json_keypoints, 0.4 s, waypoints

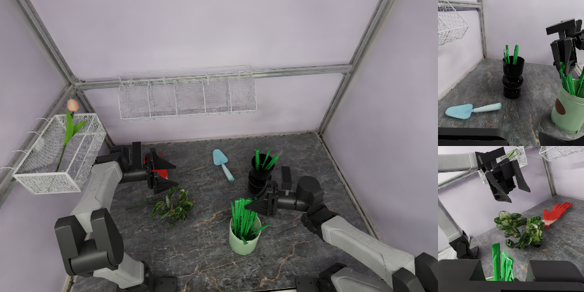R 215 -44 187, 19 98 -9, 90 -21 -39, 12. L 317 217 221, 26 -95 -18, -96 -27 2, 74. Camera -96 43 858, 66 1 -75, 0 -100 -2
{"right": {"points": [192.8, -161.2, 198.5, 200.7, -40.5, 193.4, 229.5, -47.2, 180.9]}, "left": {"points": [285.7, 330.7, 242.5, 271.7, 204.2, 222.2, 362.2, 229.3, 220.6]}}

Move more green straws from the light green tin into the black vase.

{"right": {"points": [190.2, -162.3, 195.1, 198.0, -41.6, 189.3, 227.0, -48.5, 176.3]}, "left": {"points": [286.1, 330.5, 243.8, 272.0, 204.2, 222.9, 362.3, 229.1, 221.4]}}
